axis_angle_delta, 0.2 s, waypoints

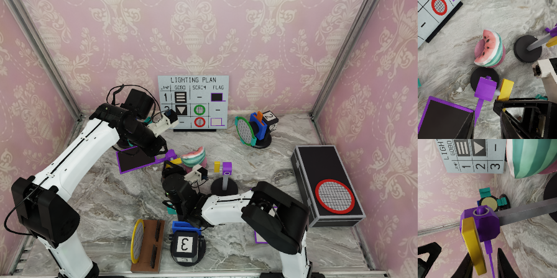R 341 90 158, 89 39 -23, -27 4 -96, 27. L 367 101 228, 28 -37 -89, -77 -64 3, 28. Camera -127 -39 879, 63 -1 -77, -1 -100 1

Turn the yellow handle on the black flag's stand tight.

right position: -1.1 -3.0 1.5; rotation: -0.83 -0.42 -0.36 12.2; gripper: 2.5
left position: -0.8 0.3 0.3; rotation: 0.19 0.34 0.92 16.1; gripper: 3.3
